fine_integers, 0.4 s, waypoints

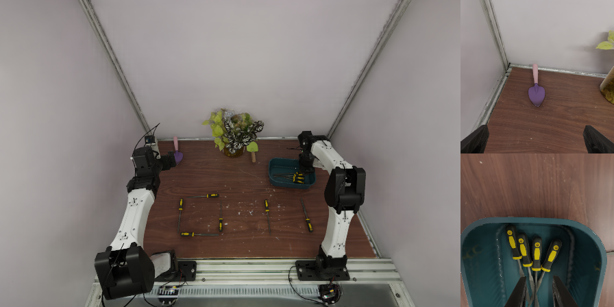R 427 -326 92, 8 -19 -98, -98 14 -10, 27. L 400 365 275, 89 13 -44, 14 -99 1, 93. Camera -126 50 897, 65 1 -76, 0 -100 -2
42658,-32590,9243,19944,-23259,2969,2740,40047,36539,27513,-25960,-1926,-16256,9260

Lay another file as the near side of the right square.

47495,-28226,6233,21509,-21140,1919,1354,40042,36527,27499,-25975,-1913,-16235,9260
